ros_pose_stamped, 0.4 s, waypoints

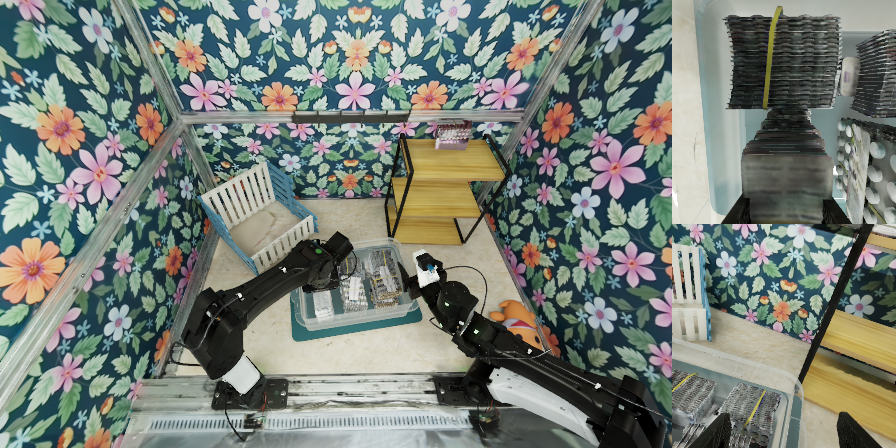R 280 -141 231, 95 29 -13, 32 -93 21, 66. L 264 117 131, 27 4 -96, 15 -99 0, 41. Camera -120 73 885, 63 -1 -77, -1 -100 0
right_pose: {position: {x: 0.2796, y: -0.1407, z: 0.2309}, orientation: {x: -0.728, y: -0.191, z: -0.657, w: 0.029}}
right_gripper: {position: 0.0659}
left_pose: {position: {x: 0.2642, y: 0.1171, z: 0.1309}, orientation: {x: -0.988, y: -0.074, z: -0.136, w: 0.012}}
left_gripper: {position: 0.0407}

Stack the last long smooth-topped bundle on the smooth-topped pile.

right_pose: {position: {x: 0.2796, y: -0.1406, z: 0.2310}, orientation: {x: -0.728, y: -0.191, z: -0.657, w: 0.029}}
right_gripper: {position: 0.0671}
left_pose: {position: {x: 0.2658, y: 0.1158, z: 0.1280}, orientation: {x: -0.988, y: -0.074, z: -0.137, w: 0.011}}
left_gripper: {position: 0.0566}
